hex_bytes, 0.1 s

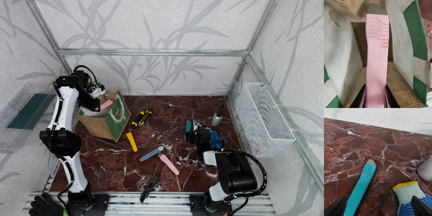R 214 848 501, 1 48 87, 99 -13 6, 95. L -359 681 539, 14 97 19, 89 -4 -45, 26. Camera 929, 0 78 63, 100 0 0

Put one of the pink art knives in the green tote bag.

8008008008008008000008117FA8947E67D4817D88
